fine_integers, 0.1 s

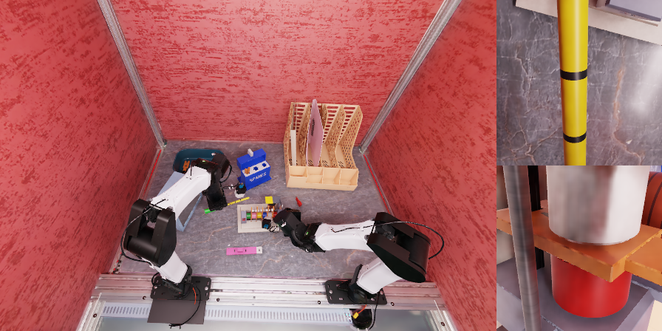R 275 -88 53, 78 4 -62, 62 6 78, 37. L 266 191 121, 2 -10 -99, -95 -32 2, 7. Camera -135 86 872, 63 0 -77, 2 -100 2
27530,-8793,5257,16204,17480,8240,3711,26625,19091,12098,24948,-17817,1168,738

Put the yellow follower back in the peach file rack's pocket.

27232,-9501,5311,16192,17385,8048,3838,27459,15019,14294,26073,-14184,2501,0
